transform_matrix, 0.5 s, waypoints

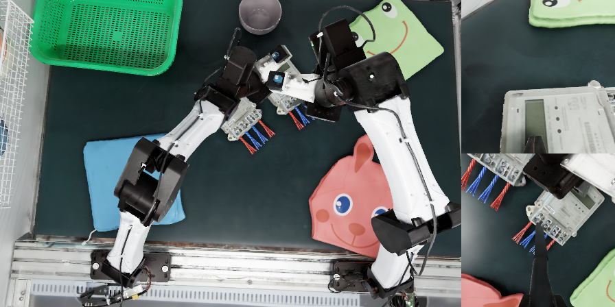R 401 -105 217, 18 11 -98, 97 -18 15, 18. L 511 -40 64, 48 -67 -57, -82 -58 -1, 0. Camera 175 59 940, 13 1 -99, 4 -100 0
right matrix: 0.158 0.972 0.177 0.401 0.977 -0.179 0.114 -0.105 0.143 0.155 -0.978 0.217; gripper: 0.018
left matrix: 0.322 -0.815 0.481 0.511 -0.470 -0.579 -0.666 -0.040 0.821 -0.012 -0.570 0.064; gripper: 0.000

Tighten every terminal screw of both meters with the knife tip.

right matrix: 0.160 0.974 0.159 0.404 0.978 -0.178 0.108 -0.102 0.134 0.138 -0.981 0.210; gripper: 0.000
left matrix: 0.343 -0.816 0.464 0.506 -0.484 -0.577 -0.657 -0.038 0.805 0.001 -0.594 0.054
